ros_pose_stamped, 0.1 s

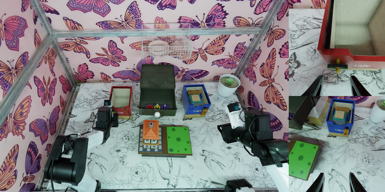R 232 -267 258, 70 14 -70, 21 -98 0, 41. L 407 264 86, 80 -2 -60, -2 -100 0, 44. Camera -123 71 906, 64 0 -77, -1 -100 -1
right_pose: {position: {x: 0.2320, y: -0.2674, z: 0.2579}, orientation: {x: -0.916, y: -0.096, z: -0.388, w: 0.038}}
right_gripper: {position: 0.0413}
left_pose: {position: {x: 0.4073, y: 0.2644, z: 0.0864}, orientation: {x: 0.895, y: -0.006, z: 0.446, w: 0.006}}
left_gripper: {position: 0.0443}

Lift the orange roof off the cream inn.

right_pose: {position: {x: 0.2375, y: -0.1993, z: 0.2714}, orientation: {x: -0.874, y: -0.269, z: -0.388, w: 0.115}}
right_gripper: {position: 0.0402}
left_pose: {position: {x: 0.4098, y: 0.2635, z: 0.0945}, orientation: {x: 0.890, y: -0.009, z: 0.455, w: 0.011}}
left_gripper: {position: 0.0455}
